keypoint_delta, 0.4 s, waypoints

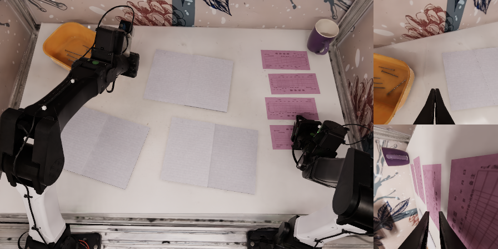R 391 826 373, 4 54 84, -3 84 -53, 16. L -151 738 537, 19 72 67, 96 0 -27, 0. Camera 854, 3 92 40, 100 -3 0

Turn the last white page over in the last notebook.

R512454493455481512469531478
